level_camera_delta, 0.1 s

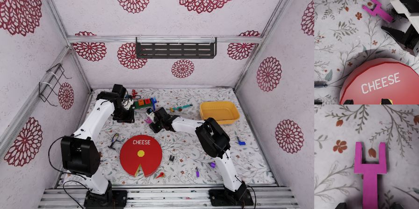R -18 870 545, -43 79 43, 71 0 71, 46. L -143 707 468, 28 94 18, 95 -24 -21, 28. Camera 885, 0 77 64, 100 0 0

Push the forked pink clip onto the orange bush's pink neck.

R493499507501501502501 L500500500500500500501
